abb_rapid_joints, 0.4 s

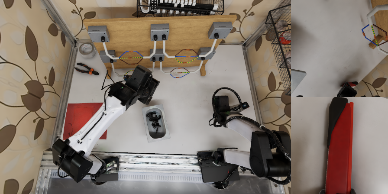R joints -2 85 25 -10 41 62, 233 -419 14, 22 -66 -72, -95 -31 0, 23. L joints -39 96 86 -46 12 -93, 326 7 205, 30 -50 -81, 69 -47 55, 70. Camera 66 55 886, 32 -1 -95, -6 -100 -1
T_ROB_R: MoveAbsJ [-2.2,85.0,24.8,-10.1,40.8,62.2], vmax, fine, tool0;
T_ROB_R: g_MoveTo 23.3;
T_ROB_L: MoveAbsJ [-38.6,96.4,85.9,-45.9,12.2,-93.1], vmax, fine, tool0;
T_ROB_L: g_MoveTo 69.9;

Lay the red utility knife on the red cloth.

T_ROB_R: MoveAbsJ [-1.0,79.0,27.6,-20.7,40.7,61.5], vmax, fine, tool0;
T_ROB_R: g_MoveTo 0.0;
T_ROB_L: g_MoveTo 69.5;
